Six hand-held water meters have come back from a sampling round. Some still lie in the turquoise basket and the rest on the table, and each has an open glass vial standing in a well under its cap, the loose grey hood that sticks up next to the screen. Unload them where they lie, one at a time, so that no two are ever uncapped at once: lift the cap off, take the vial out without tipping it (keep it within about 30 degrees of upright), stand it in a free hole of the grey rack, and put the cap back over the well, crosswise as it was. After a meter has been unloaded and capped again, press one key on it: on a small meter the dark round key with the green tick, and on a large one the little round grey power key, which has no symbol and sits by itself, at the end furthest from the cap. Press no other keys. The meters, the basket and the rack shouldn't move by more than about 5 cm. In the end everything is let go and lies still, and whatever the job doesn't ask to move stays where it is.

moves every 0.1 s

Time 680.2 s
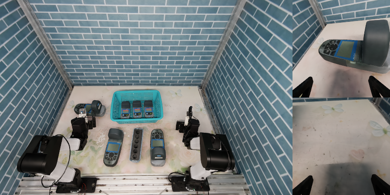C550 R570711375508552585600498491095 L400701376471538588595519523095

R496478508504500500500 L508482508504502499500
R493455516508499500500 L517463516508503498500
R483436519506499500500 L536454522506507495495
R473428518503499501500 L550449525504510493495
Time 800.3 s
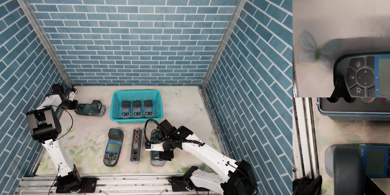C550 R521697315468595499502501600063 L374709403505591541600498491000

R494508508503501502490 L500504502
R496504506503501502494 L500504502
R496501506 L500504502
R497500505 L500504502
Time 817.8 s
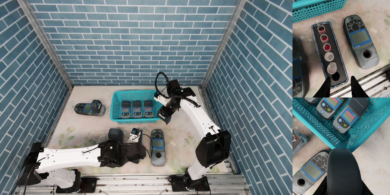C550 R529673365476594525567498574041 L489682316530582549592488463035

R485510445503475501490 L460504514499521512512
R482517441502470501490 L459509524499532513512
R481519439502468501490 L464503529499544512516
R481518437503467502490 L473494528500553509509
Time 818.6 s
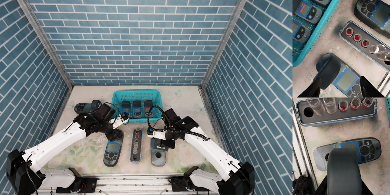C550 R523685323467594508516497599041 L463681342536590524549503413067

R489523467500482502490 L480505514498559508505
R490531480499487501490 L480509508497553506500
R492533492498493501490 L486511498495542504500
R491529499499495501490 L490510494495533503500
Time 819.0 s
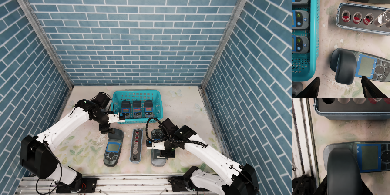C550 R522694316468595502505499600041 L456684349534594507507505400071

R491519503500496502490 L494508492495523501500
R491512503500496502490 L497506492494516500500
R492506502500497502490 L499504492494510499500
R493504500500497502490 L502501494495506498500
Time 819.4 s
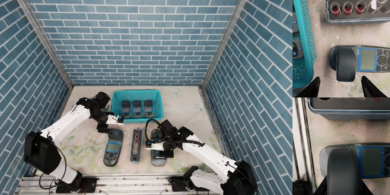C550 R521698317468595503504498600041 L454686349533594501492504400071

R494503498500497502490 L503500494495504498500
R495503497499497501490 L504499494495502498500
R495502497499497501490 L503499494494501498500
R495502497499497501490 L503499494494501498500
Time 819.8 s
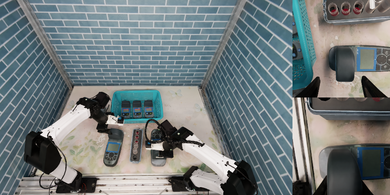C550 R521698317467594503504498600041 L454686348533594500489503401071

R496502497499498501490 L503500495495500498500
R498502498 L502500496497500499500
L501500498
hold
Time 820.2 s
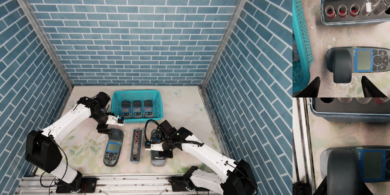C550 R520699316466594502502499600041 L454686347534594496489500401071

hold
hold
hold
R500500501500500500524
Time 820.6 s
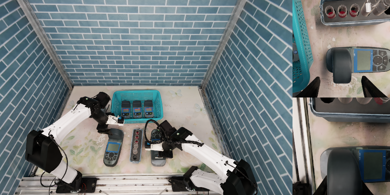C550 R520699316466594502502499600044 L455686347534594496489500401071

R501500501500500500524
R501484505503500502517
R501468509506501505500
R507452507506501504500
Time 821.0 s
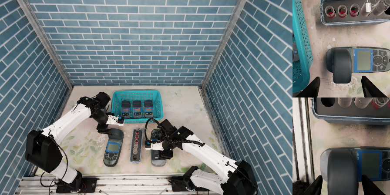C550 R520695317464593504501496600064 L455686347534594496489500401071

R515444503505501503500
R517458503500500498500
R517475504496500494500
R510495520495500489493
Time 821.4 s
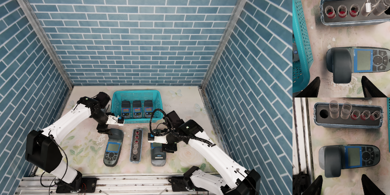C550 R522681321462592508502492600063 L455686347534594496489500401071

R504506535497500488493
R500518554500501486486
R500526567504501484486
R499526574507501484486
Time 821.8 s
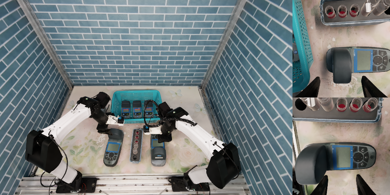C550 R520689336476597501501499600044 L455686347534594496489500401071

R499526577509501485486
R502523565508502486486
R505520553507502487486
R509519531505502490486
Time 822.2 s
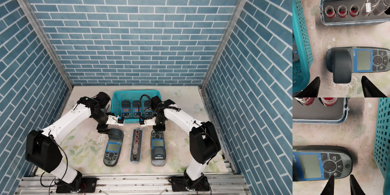C550 R518699353487599504501496600023 L455686347534594496489500401071

R511521516502501492486
R512517507502501494488
R511515504501501495491
R510509503501502495494
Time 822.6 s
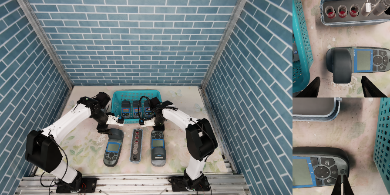C550 R518704355489599505500495600002 L455686347534594496489500401071

R509505504501502496500
R509503504501502496500
R510503502500502496500
R510503501500502496500
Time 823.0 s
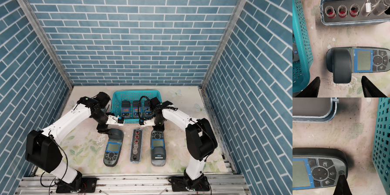C550 R518704356489599506500494600000 L455686347534594496489500401071

R510503501500502495500
R509503501499501496500
R507502500499501497500
R504500499
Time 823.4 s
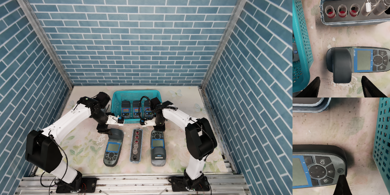C550 R520705356492600506501494600000 L454686347534594496489500401071

R502499499
hold
R499498500
R499498500
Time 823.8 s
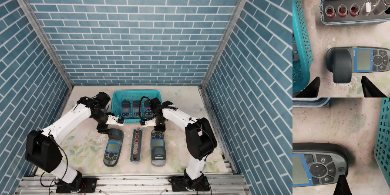C550 R521705356494600505501495600000 L454686347534594496489500401071

R498498501
R498498501
R498498501
R498498501
R498499501
hold
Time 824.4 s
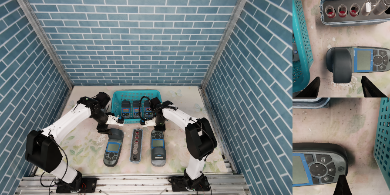C550 R521705356493600506501494600000 L454686347534594496489500401071

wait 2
R498504500499500500500 L502506499
R497509500498500499500 L505513498499501501500
R497511500497500499500 L504523497
R498512500497500499500 L503534495
R498510500497500499500 L501534495498500501493
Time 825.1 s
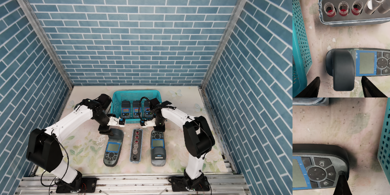C550 R521708356495600503501498600000 L455692347534594496489500401069

R497508500 L501528497499500500493
R497507500 L501519499500500500486
R498507500498500500500 L501515499500500500489
R498506500 L501512497499501500494
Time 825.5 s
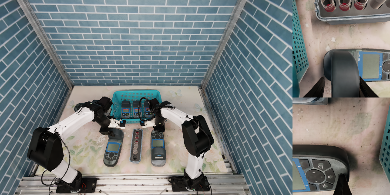C550 R521709356496600501501499600000 L456696348534594497489501401054

R498506500 L500510495
R498505500 L499508494
R498505500 L499508493
R498505500 L499508493
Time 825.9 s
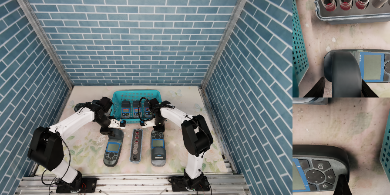C550 R521709356496600501501499600000 L456697348534594497489500401054

R498505500 L499506494
R498505500 L500503496
R498505500 L500501498
R498504500
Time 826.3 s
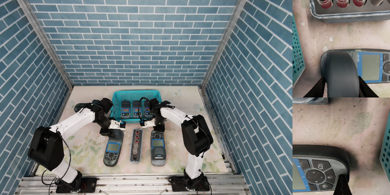C550 R521709356496600501501499600000 L456699347534594495489499401054

R498505500
R498504500
R498504500
R498505500
R498505500 L501500499500500500493
R498504500 L501500499500500500493
R498505500 L501499499500500500486
R498505500 L501499500500500500486
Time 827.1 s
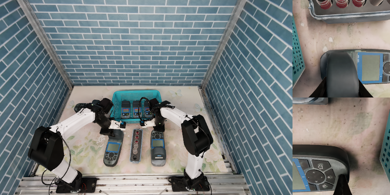C550 R521709356496600501501499600000 L456699347534594495489499401042

R498505500 L501482503504500499486
R498505500 L502465505507500497486
R498505500 L502451504507500497493
R498505500 L501440503507500497493
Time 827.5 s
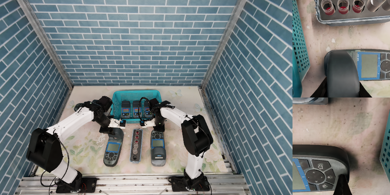C550 R521709356496600501501499600000 L456692348535594499489503401041

R498505500 L499440502503499499493
R498505500 L497446500498498501490
R495480506505500503500 L486461494497492501490
R493455512510500506500 L475478487496486501490
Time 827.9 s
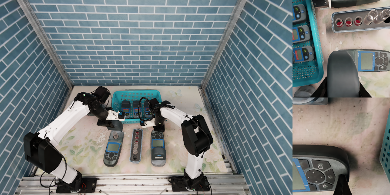C550 R520708357496600502501499600000 L456677349537593502490506401041

R486443509510502508507 L461497485495475501490
R482436500508504508507 L453503490497466500490
R466454487501509508513 L449508498500459500490
R451475479495514509510 L449511505501456500490
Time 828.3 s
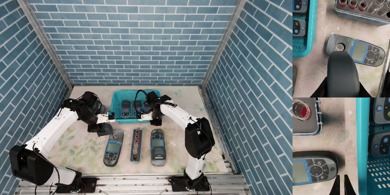C550 R512694360487599510505490599011 L442680344534594507522499402041

R436485475494520512517 L448512509503454500490
R429487477495525514512 L447511511503453500490
R424484481498528517517 L447510512504453500490
R420479487502530519512 L447509512504454501490
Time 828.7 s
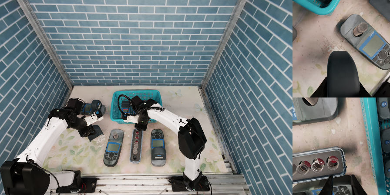C550 R489693352478597509523496597032 L425686344528594520563497423041

R419480491504531520514 L454508512504459501490
R419483493505532520508 L459508512503464501490
R430488498506530517507 L469505511503473502490
R440491502507529514500 L475504510503479502490
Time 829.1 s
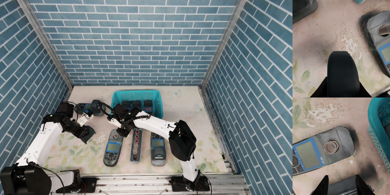C550 R465694345468593516545500589045 L414690344520594526585496447040

R458491506507524511500 L482501509503485502490
R469491509507520509500 L484501508503488502490
R481489509506515507500 L488498507503492502490
R487488509506511506500 L491498506503494502490
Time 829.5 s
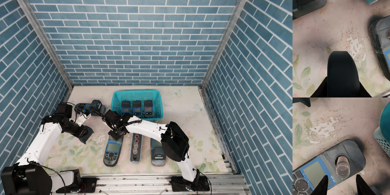C550 R456698344468592522559501581046 L412691345518594528589496455040

R491486509506508505500 L492497506503496502490
R493484508506505505500 L493497506503496502490
R494484507506504504500 L493497505503496502490
R495484507505503504500 L493497505503496502490
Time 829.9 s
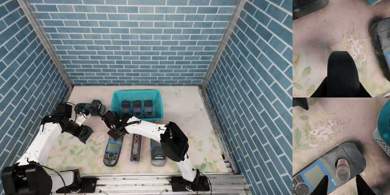C550 R455698344468591524561501579046 L411691345517594528590497456040

R495485506505503504500 L494497504502497502490
R495485506505502504500 L496497503502498502490
R496485505505502504500 L498497502
R497486504504501503500 L499497502
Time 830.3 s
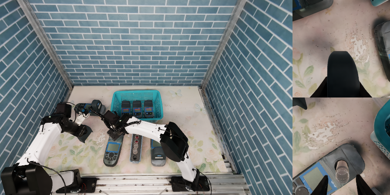C550 R455697345467591527563499578046 L410691346515594530591499459040

R498488503503501503500 L500498501
R499489502
R499490501
R500491500
